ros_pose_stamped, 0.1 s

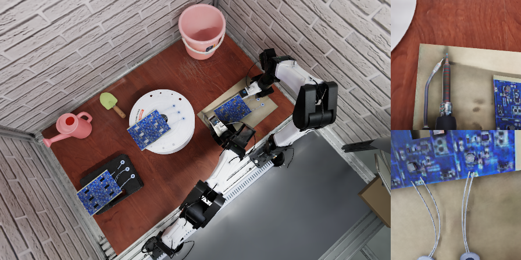R 255 -435 52, 2 9 -100, 97 -24 0, 35. L 252 -176 50, 77 -12 -62, 0 -98 19, 48. Camera 145 41 918, 17 -14 -98, -63 -78 0
right_pose: {position: {x: 0.2548, y: -0.4351, z: 0.0517}, orientation: {x: -0.788, y: -0.614, z: -0.034, w: 0.028}}
right_gripper: {position: 0.0354}
left_pose: {position: {x: 0.2515, y: -0.1755, z: 0.0499}, orientation: {x: 0.900, y: 0.039, z: 0.425, w: 0.088}}
left_gripper: {position: 0.0482}

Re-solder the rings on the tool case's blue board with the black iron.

right_pose: {position: {x: 0.2549, y: -0.4353, z: 0.0518}, orientation: {x: -0.788, y: -0.614, z: -0.034, w: 0.027}}
right_gripper: {position: 0.0352}
left_pose: {position: {x: 0.2521, y: -0.1711, z: 0.0303}, orientation: {x: 0.904, y: 0.032, z: 0.419, w: 0.080}}
left_gripper: {position: 0.0484}
